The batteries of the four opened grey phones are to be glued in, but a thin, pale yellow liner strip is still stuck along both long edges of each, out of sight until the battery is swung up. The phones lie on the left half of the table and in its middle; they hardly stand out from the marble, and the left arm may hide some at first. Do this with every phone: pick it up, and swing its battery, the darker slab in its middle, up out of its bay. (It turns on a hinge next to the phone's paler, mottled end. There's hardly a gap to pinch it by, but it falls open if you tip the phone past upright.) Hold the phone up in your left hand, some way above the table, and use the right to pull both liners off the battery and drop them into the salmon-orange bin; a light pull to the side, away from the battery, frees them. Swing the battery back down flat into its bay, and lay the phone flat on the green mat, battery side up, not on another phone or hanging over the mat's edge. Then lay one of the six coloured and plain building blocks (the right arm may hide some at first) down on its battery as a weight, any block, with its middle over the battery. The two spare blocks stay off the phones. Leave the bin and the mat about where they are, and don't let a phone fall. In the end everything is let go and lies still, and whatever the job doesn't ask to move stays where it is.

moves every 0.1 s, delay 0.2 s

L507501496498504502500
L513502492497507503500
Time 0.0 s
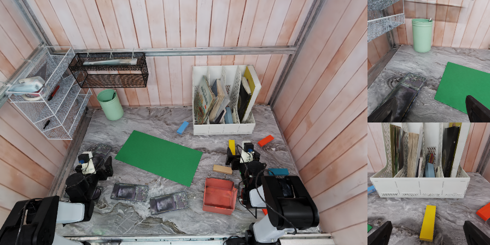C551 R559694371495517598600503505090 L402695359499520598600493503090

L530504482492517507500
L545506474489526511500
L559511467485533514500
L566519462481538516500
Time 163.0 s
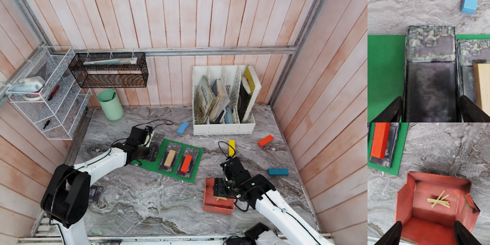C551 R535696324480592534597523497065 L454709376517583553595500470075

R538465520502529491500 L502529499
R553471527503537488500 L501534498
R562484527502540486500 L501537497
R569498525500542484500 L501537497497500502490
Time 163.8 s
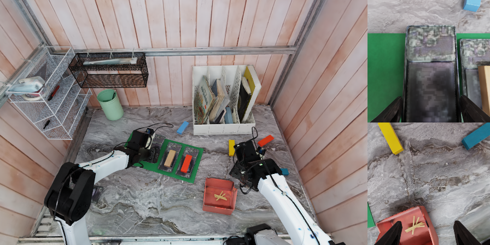C551 R563692336521593532577505436062 L455714377518581555595500470075

R565511535507543483500 L499524496497500502490
R565513535508543482500 L499524496497500502490
R564512535508543482500 L499523495497500502490
R558509531508538482500 L499524495496500502490
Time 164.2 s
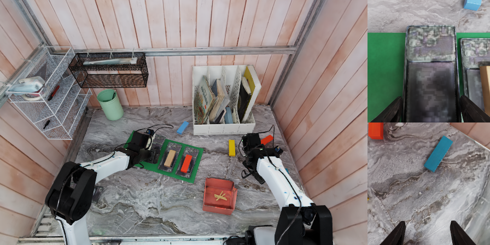C551 R581699344544588516543495410056 L455715377518581556595499470075

R551506527508534483500 L498522494496500502490
R538501518506525486500 L498514496497500502490
R529498512505518488500 L499504499
R519495505503511491500
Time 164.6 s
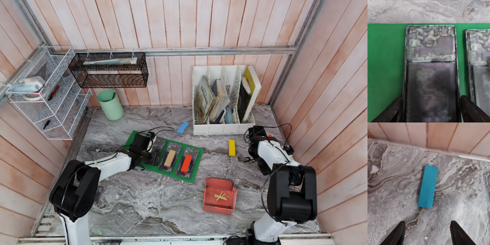C551 R596705353558582503509497400056 L455721376517583553595500470075

R513494502501507493500
R509494501499504494500
R508495502498502495500
R507496500497502495500
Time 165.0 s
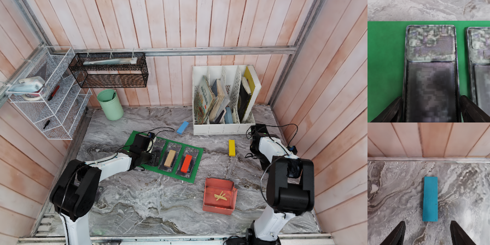C551 R599705354561579501501501400056 L455720376517583554595500470075

R507496499497501495500
R506497498497501496500
R504498497498501497500
R502499498
